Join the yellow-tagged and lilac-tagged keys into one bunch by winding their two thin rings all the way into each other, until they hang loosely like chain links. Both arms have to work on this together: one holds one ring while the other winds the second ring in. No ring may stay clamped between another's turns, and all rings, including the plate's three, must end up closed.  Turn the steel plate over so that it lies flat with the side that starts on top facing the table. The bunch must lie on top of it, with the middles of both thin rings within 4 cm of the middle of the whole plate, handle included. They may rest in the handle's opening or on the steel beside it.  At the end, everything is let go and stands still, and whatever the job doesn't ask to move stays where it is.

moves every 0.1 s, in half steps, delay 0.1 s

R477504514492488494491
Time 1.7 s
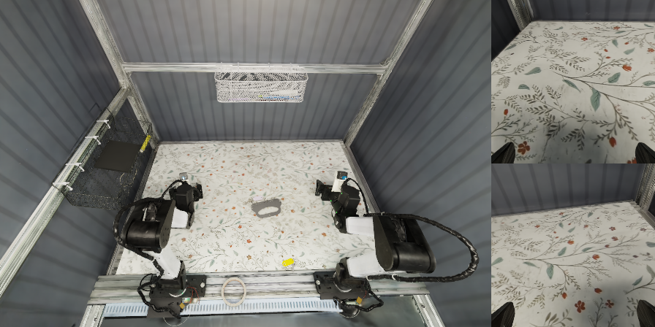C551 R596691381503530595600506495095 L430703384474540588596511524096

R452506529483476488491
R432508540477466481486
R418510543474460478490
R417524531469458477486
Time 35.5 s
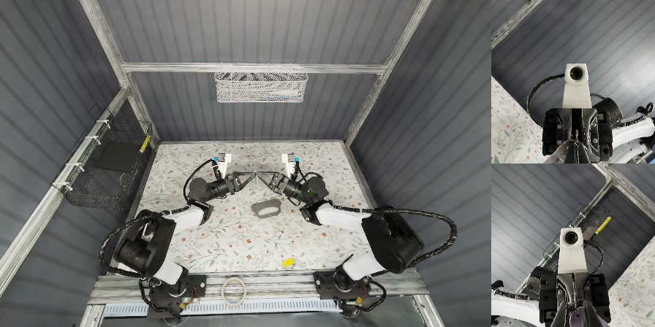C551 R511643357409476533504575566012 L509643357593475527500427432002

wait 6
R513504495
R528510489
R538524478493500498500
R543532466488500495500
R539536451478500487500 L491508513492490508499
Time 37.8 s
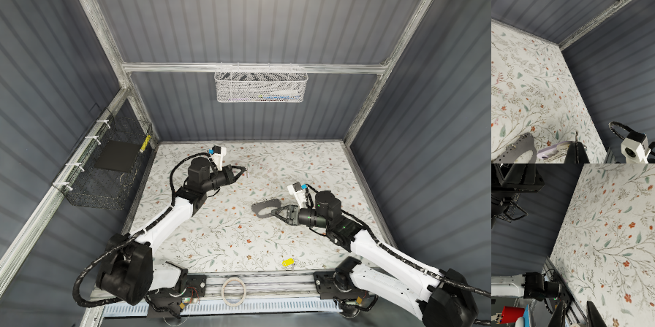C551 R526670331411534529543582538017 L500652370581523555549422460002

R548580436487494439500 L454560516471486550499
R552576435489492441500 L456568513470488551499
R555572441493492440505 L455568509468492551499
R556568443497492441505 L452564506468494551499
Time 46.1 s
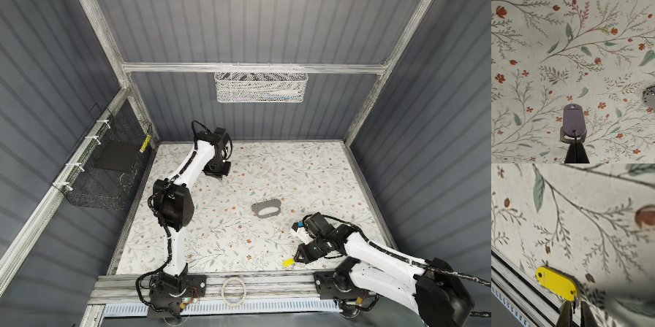C551 R551714302450585488579552533008 L474682377507600506597494478002

hold
R500500500500500502492
R500498498500500502492
hold
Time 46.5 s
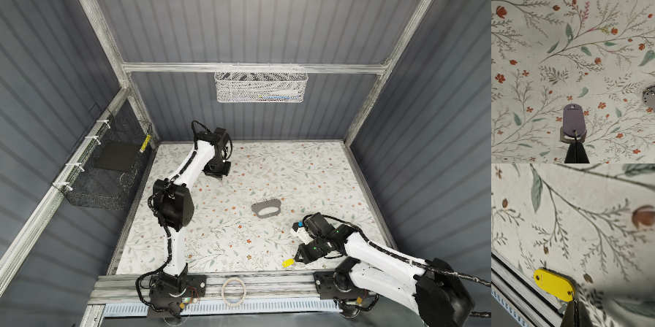C551 R551714302450586488579551533002 L474682377507600506597494478002

hold
hold
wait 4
R498486499
R498470499496500501499
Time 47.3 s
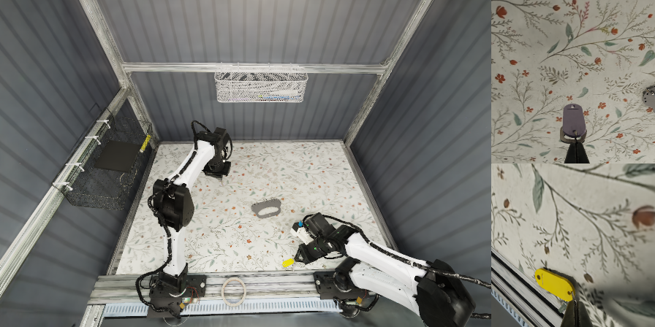C551 R551714302450586489579551533002 L474682377507600506597494478002

R498450499
R495432503
R495420503
R498418499
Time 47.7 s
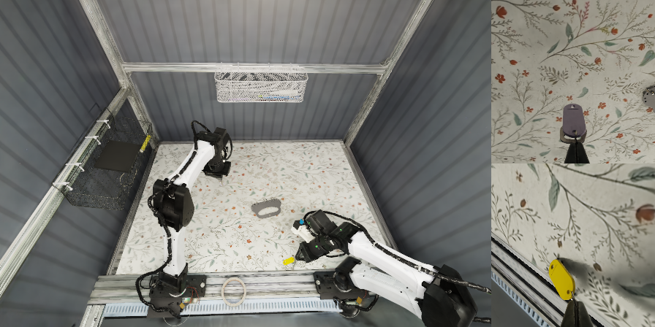C551 R550707303449585489579551533002 L474682377507600506597494478002

R492426508500498500499
R486434520505498503499
R471454542516496506499
R462468561528492512499
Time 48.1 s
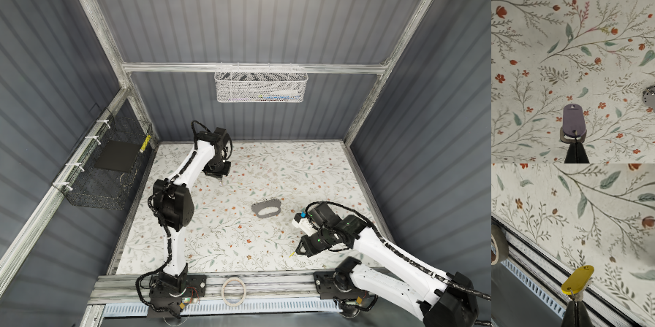C551 R549696305447585491578552535002 L474682377507600506597494478002

R463480559527492510499
R457480575536492514499
R450474587545490515499
R450470587545490515499
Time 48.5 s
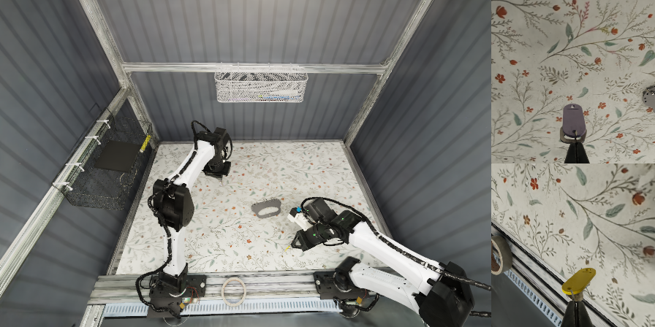C551 R544696311445584495576552540002 L474682377507600506597494478002

R445468594548490517499
R440464600550490518499
R446464590548492517499
R443460595552492518499
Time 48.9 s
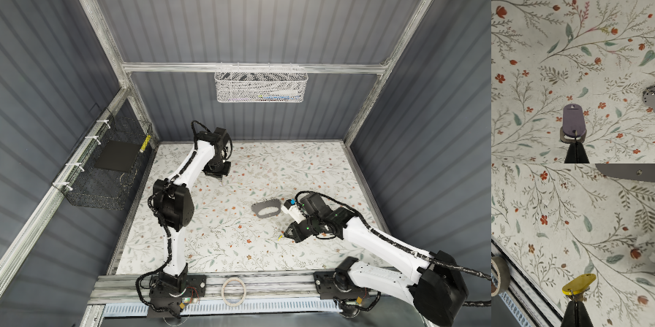C551 R539695320441581505572549549002 L474682377507600506597494478002

R440454600554492519499
R446456590550494516499
R443450595552494518499
R440442598556494519499
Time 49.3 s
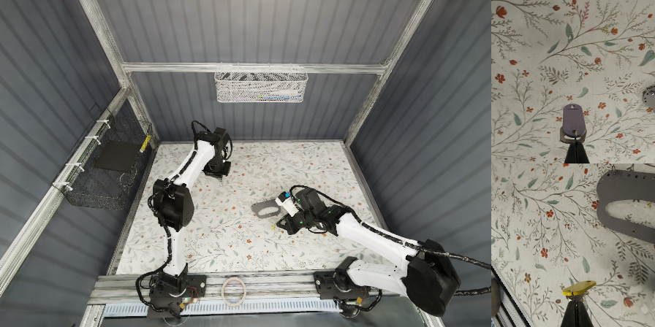C551 R532694331436575517567544560002 L474682377507600506597494478002

R448446587550496518499
R444440590552496520499
R443434593557496521499
R450440581550496516499
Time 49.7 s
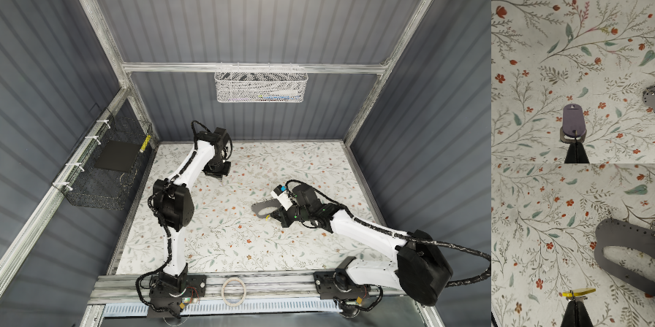C551 R527692340432568526564538567002 L474682377507600506597494478002

R449432583554498519499
R445424586559498522499
R441416593566500523499
R440412596568500524499
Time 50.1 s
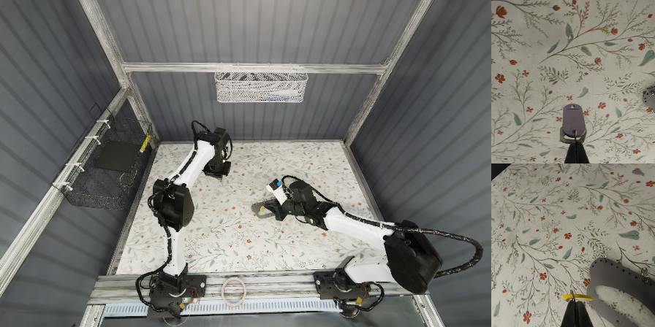C551 R520689350427557537560528575002 L474682377507600506597494478002

R443402593570502526499
R446396590573502527499
R452392580573504529499
R455390575573504529499
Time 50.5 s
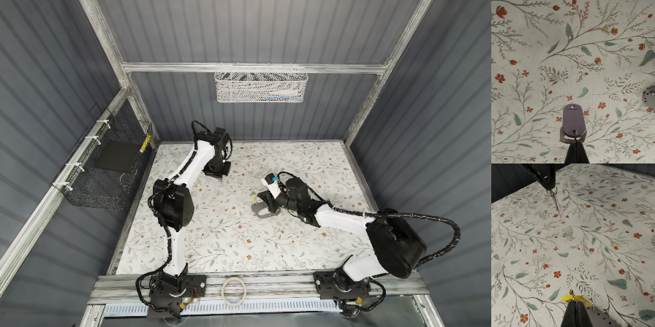C551 R514684360422541548557514581002 L474682377507600506597494478002

R461388566571506529499
R464384561572508531499
R472384552572508531499
R476384545572510531499
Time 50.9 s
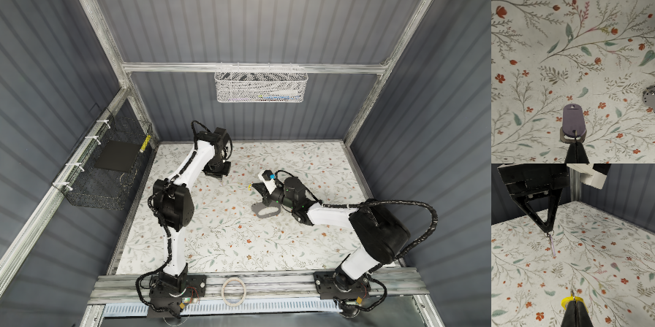C551 R508677368419520556557499582002 L474682377507600506597494478002

R485388537570512532499 L484500508
R489388530570514534499 L467502517500498500499
R485404524569512528499 L452504522
R481420521567510520499 L445504526502496500499
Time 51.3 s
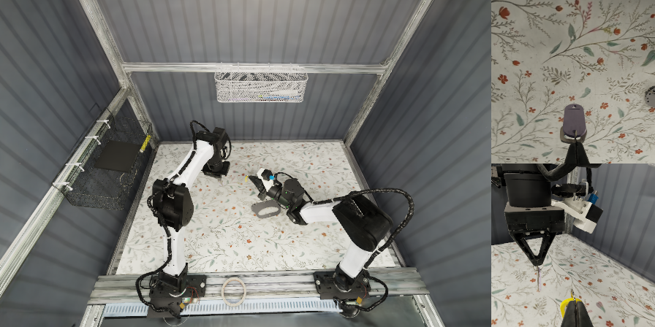C551 R505669372420497560559484579002 L472682378507600506597494478002

R468444520565506506499 L447502528
R459466518563502495499 L451500527503498497499
R451486517560500485499 L451500525
R443504512559498479499 L451500525503498497499
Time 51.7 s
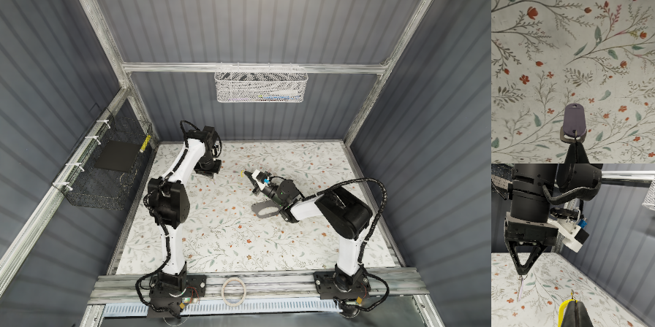C551 R499667376420482557559465572002 L463683381506600505598495481002

R439514511558496475499 L466496521
R439520511558496475499 L485492516
R439522511557496473499 L500492515
R439526511555496474499 L503492514
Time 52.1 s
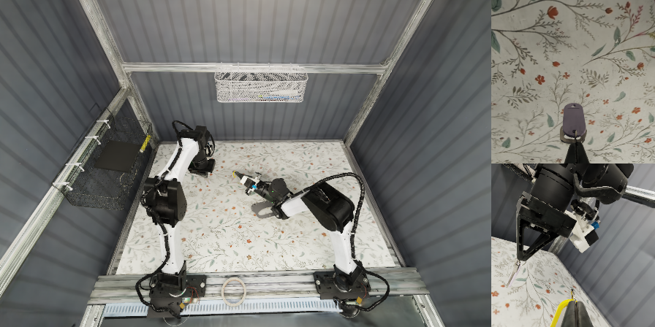C551 R490673379415482550550441564002 L457684382506600505598495482002

R439528511555496472499 L503492514
R439534511552496470499 L503492512
R445536510553496474499 L502492510
R451534508555496482499 L501496506
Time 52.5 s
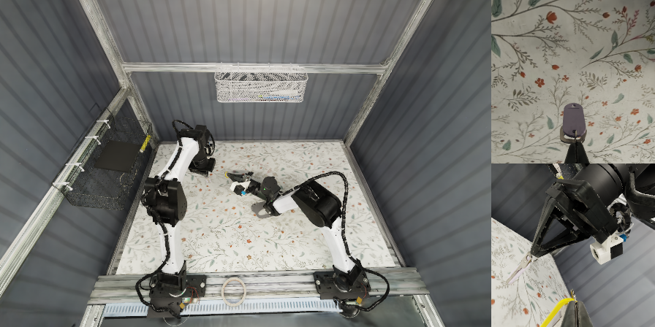C551 R482677380411482543540424551002 L458683383507600506598494481002

R460528506557494488499 L499498504
R466520502558494494499
R471506499562492499499
R473498499565492502499
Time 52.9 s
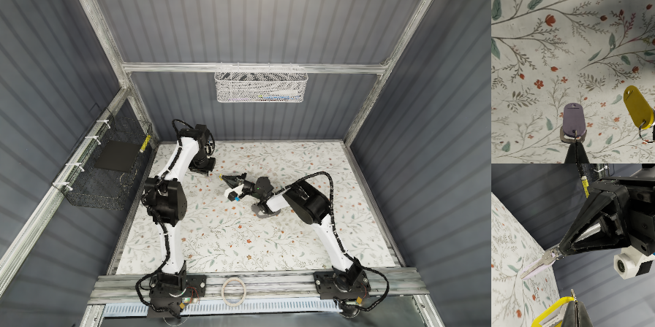C551 R474685382407482533529409531002 L458683384508599506598494481002

R475494500561492503499
R476496502554494503499
R486494501540496502499
R486494501528500503499
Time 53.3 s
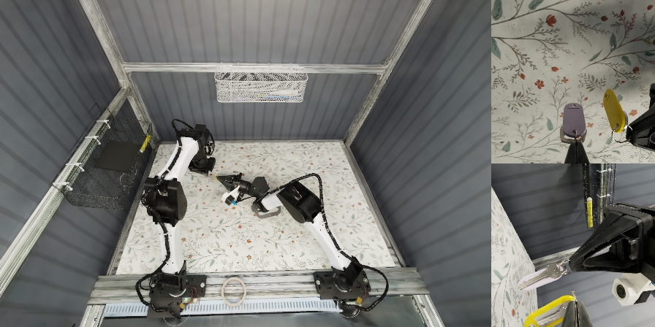C551 R469686382406476522527404510002 L458683384508599506598494481002

R488496503517502504499
R485498508512504505499
R484502508507504504499
R481504507505502503499
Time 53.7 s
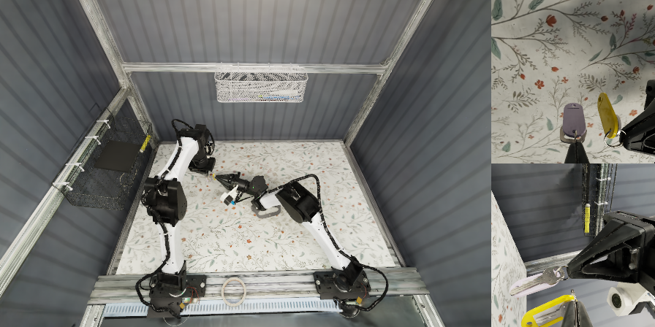C551 R467685382406474520527404503002 L458683384508599506598494481002

R479506507
R484506508
R489508507
R493510506
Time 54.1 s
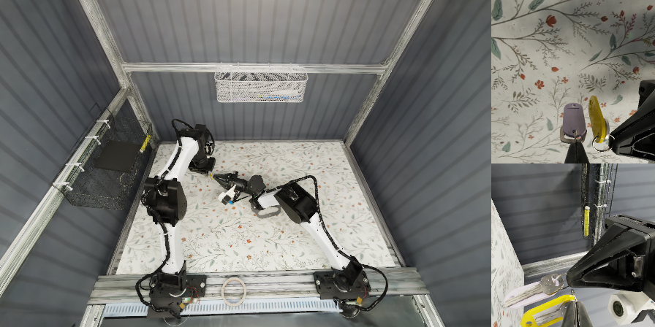C551 R465684383406473518528404502002 L458683384508599507598494481002

R495510505502506501499
R495508505502506501499
R496508507503506503499
R498506507503504503499
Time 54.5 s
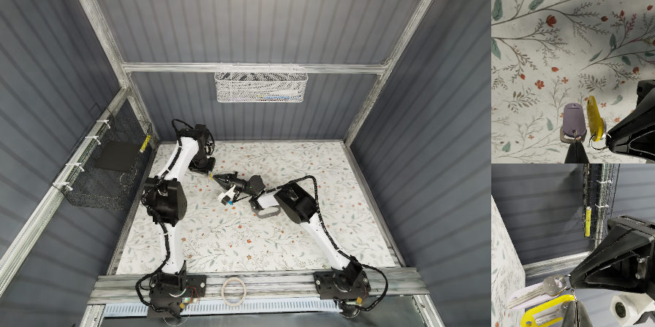C551 R464685382405473518527404502002 L458683384508599507598494481002

R500500506
R503494503
R503490503
R502490501
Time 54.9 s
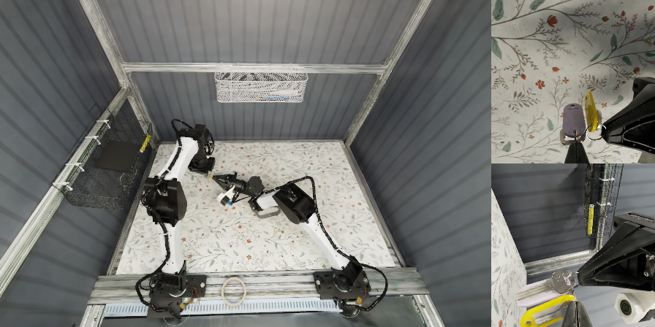C551 R464687383406473520528404501002 L458683384508599507598494481002

R502492501
R502496501
hold
hold
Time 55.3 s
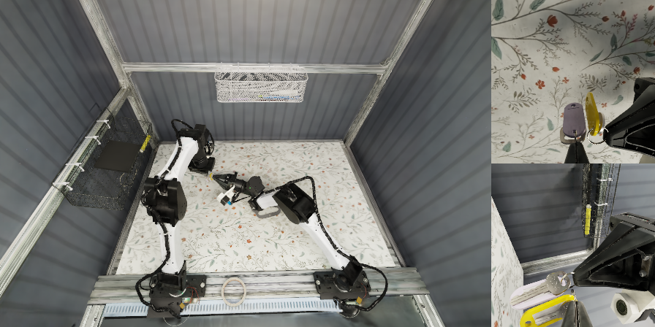C551 R464686383406472520529404500002 L458683384508599507598494481002

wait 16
R499496494 L500496494
R499492488504500501499 L499492488498500499499
R499486486506500500499 L499488482
R499482482509500502499 L499484478
R499478478509498502499 L499482473499500496499
R498472474511498503499 L498478469
R497466472511498503499 L497474464499498496499
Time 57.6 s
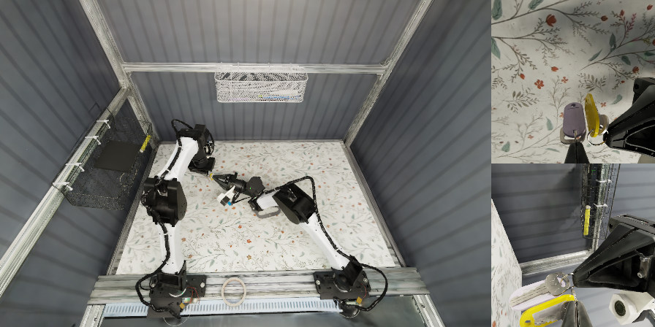C551 R464686382406471519529404499001 L458683383508599506598493481002

R498462469513498503499 L498472466
R498456469514498505499 L497474464497498497499
R498446469516498506499 L497476464497498495499
R496442474514498507499 L496480468495498497499
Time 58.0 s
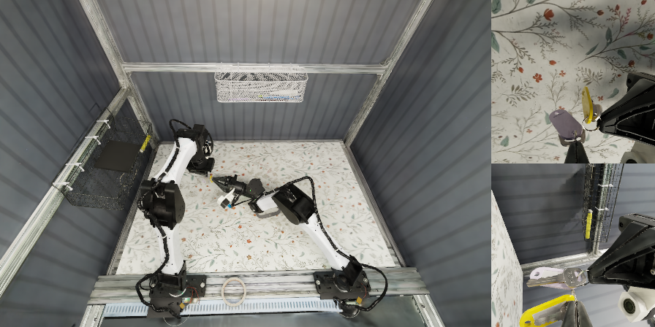C551 R464687380406472518528404497001 L458680381510599507598492481002

R493444479512498507499 L495484472
R492450484510498506499 L494488477
R490454486510498506499 L495488481
R493454487510498506499 L495488481
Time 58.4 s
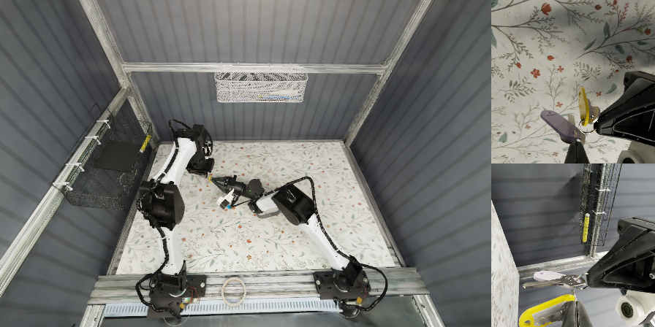C551 R463686379406471517529404495001 L458680380510599506598491481002

R493454489510498506499 L496488483
R495458489509498504499 L495492489
R496460491507500504499 L497498495
R495460489507498504499 L498504499
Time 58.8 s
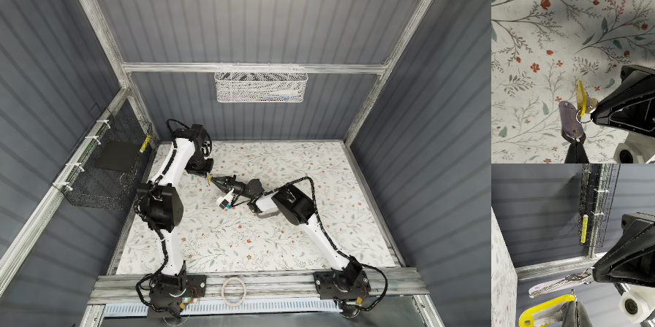C551 R463685379406470517529405494001 L458678377511599506598490482002

R496462491507498504499 L498504500
R499466494505500503499
R500480498
R500494498
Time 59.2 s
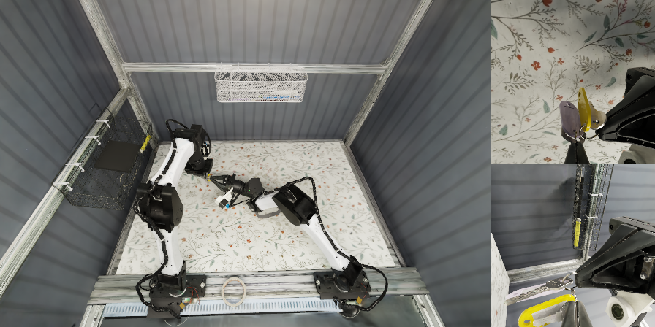C551 R462680378407468516531405492001 L457678377511599505598490482002

R500506498 L503502503
R500506498 L503502503
R500506498 L502502501
R500506500 L503502503
R500506500 L502502501
R500504500
R500504500
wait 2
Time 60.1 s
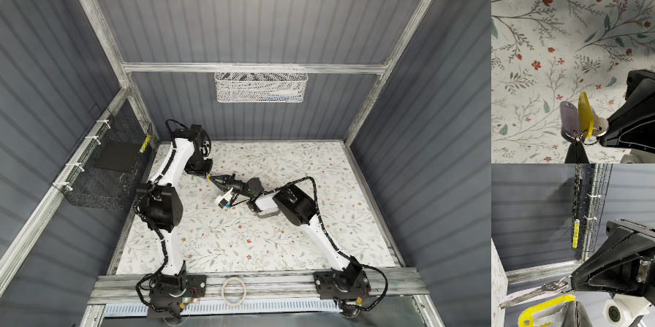C551 R462680377406468515531405492001 L457678377511599505598490482002

R503500505
R503500505
R503502505
R503502503
R503502503
R503502503
R503500505
hold
R499498504495496503499
R499496504491492506499
R495496503491492506499
R493498504495494505499
R492498502499494504499
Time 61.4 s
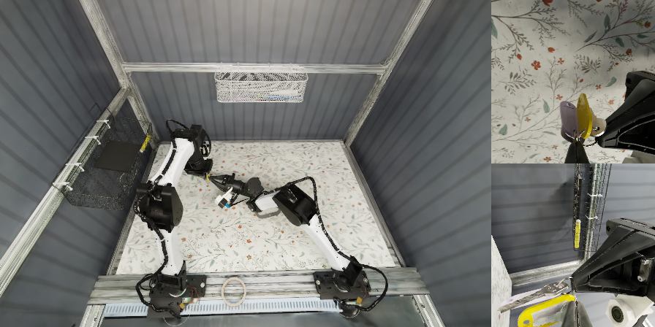C551 R462680377406469515531405496001 L457678377511599505598490482002

R490498501501496506499
R490500501501496506499
R490500502501496506499
R492500500501498506499 L503500495
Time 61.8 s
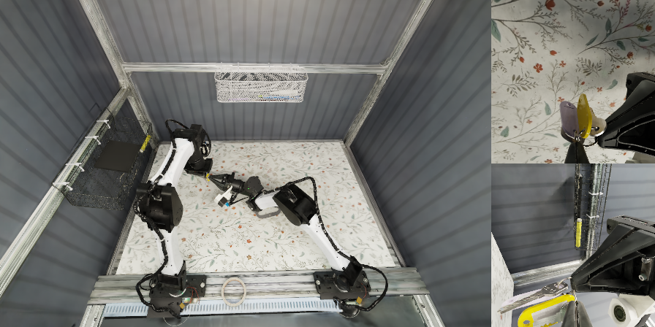C551 R461680378406469515531405498001 L457678378510599506598491483002

R492500500503498505499 L503502495
R494500500504498507499 L503500495
R494500500504498507499 L503500495
R494500500504498507499 L503500495
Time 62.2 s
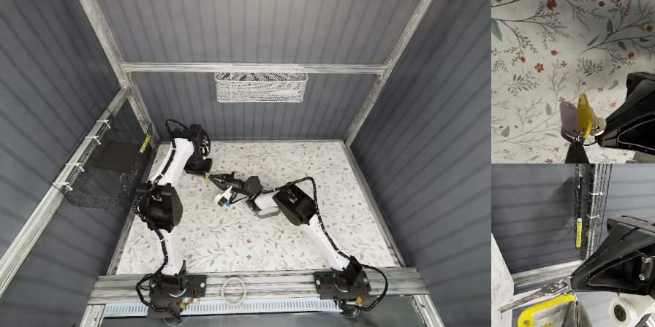C551 R461680378406469515531405498001 L456678378510599506598491483002

R495500497503498505499 L503502495
L505500497
L505500497
L505500497
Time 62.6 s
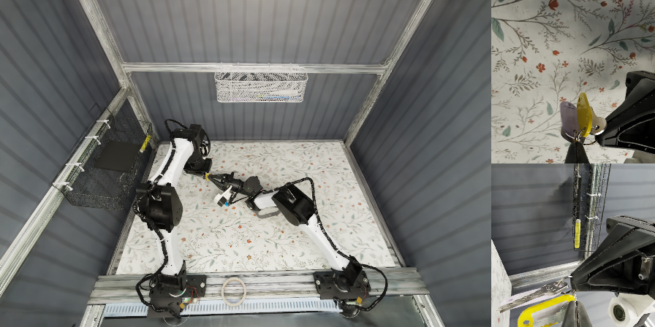C551 R461680379406468514532405497001 L456678378510599506598492483002

L505500497
L506500499
L503500505
R497510497 L497500513506500500499
